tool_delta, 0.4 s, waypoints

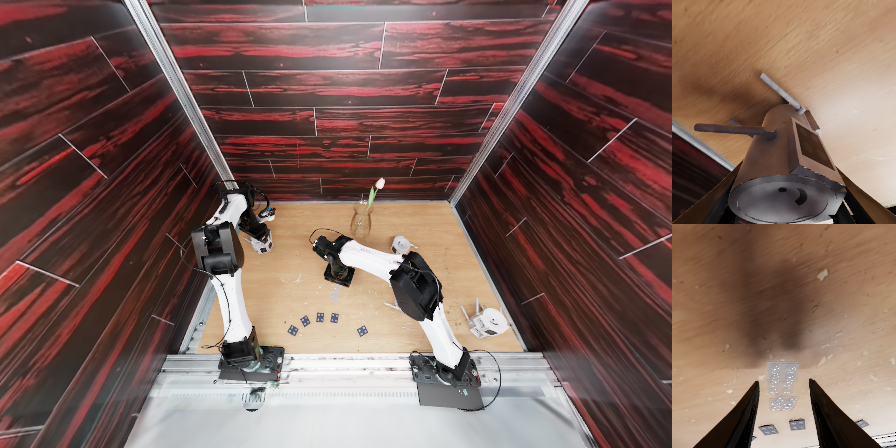R 10 765 323, 1 100 -1, 94 -1 -34, 51. L -343 723 509, 0 100 0, 85 0 -53, 72. Camera 795, 0 78 63, 100 1 0

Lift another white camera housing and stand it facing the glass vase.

R497499509501500500501 L500500491500500500459
